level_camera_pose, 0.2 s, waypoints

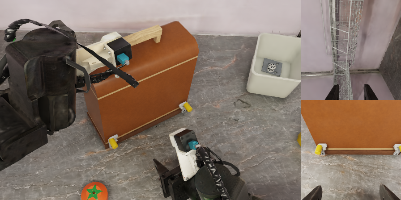R 68 575 271, -46 40 79, 86 -1 51, 70. L -144 346 390, -16 14 98, 9 99 -13, 30. Camera 681, 3 81 59, 100 -4 0
R517644318454540579586499551070 L464587348484514598509599487030

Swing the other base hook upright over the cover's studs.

done
